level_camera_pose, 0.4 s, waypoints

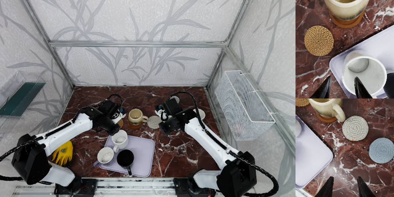R 95 704 384, -23 92 32, 82 1 57, 40. L -187 742 394, 16 95 26, 76 5 -65, 39. Camera 877, 0 77 64, 100 0 0
R524676346477592532582501557040 L453686348516595526576505435039

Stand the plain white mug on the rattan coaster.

R524676346477592532582500557040 L453694350517595527576505435040
